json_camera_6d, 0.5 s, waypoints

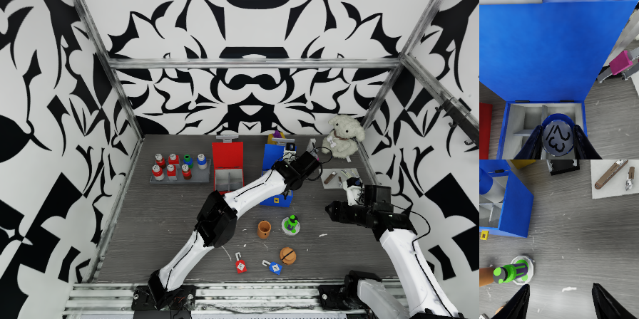R 344 179 827, -24 6 97, 96 14 23, 62. L 178 48 923, 4 -10 99, 100 9 -3, 29. Camera 892, 1 -63 -78
{"right": {"position": [0.344, 0.179, 0.827], "rotation": [0.123, -0.988, 0.093, 0.963, 0.142, 0.230], "gripper": 0.062}, "left": {"position": [0.178, 0.048, 0.923], "rotation": [0.087, -0.991, -0.107, 0.995, 0.091, -0.034], "gripper": 0.029}}

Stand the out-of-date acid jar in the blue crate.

{"right": {"position": [0.344, 0.179, 0.827], "rotation": [0.123, -0.988, 0.093, 0.963, 0.142, 0.230], "gripper": 0.062}, "left": {"position": [0.179, 0.050, 0.947], "rotation": [0.071, -0.990, -0.122, 0.995, 0.078, -0.058], "gripper": 0.023}}
